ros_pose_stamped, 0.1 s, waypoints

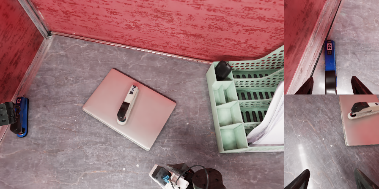R 255 -57 142, 25 65 -72, 93 -37 0, 80. L 345 493 110, 46 18 -87, 37 -93 1, 66. Camera 242 -4 761, 38 10 -92, 23 -97 -1
right_pose: {position: {x: 0.2547, y: -0.0574, z: 0.1425}, orientation: {x: -0.767, y: -0.521, z: -0.309, w: 0.213}}
right_gripper: {position: 0.0803}
left_pose: {position: {x: 0.3454, y: 0.4935, z: 0.1097}, orientation: {x: -0.950, y: -0.183, z: -0.248, w: 0.045}}
left_gripper: {position: 0.0657}

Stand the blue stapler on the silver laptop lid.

right_pose: {position: {x: 0.2546, y: -0.0572, z: 0.1422}, orientation: {x: -0.768, y: -0.517, z: -0.311, w: 0.216}}
right_gripper: {position: 0.0802}
left_pose: {position: {x: 0.3457, y: 0.4964, z: 0.0684}, orientation: {x: -0.951, y: -0.179, z: -0.248, w: 0.040}}
left_gripper: {position: 0.0660}
